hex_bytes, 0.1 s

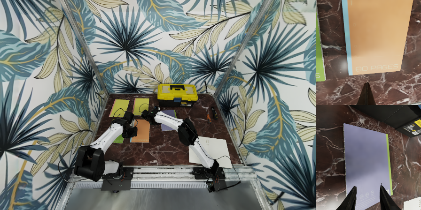R 51 838 516, 43 74 51, 86 -51 1, 39. L -175 824 373, 16 97 16, 99 -17 0, 0. Camera 906, 1 78 63, 100 -1 0

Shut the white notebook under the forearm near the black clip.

800800800800800800938800800800800800800FFF
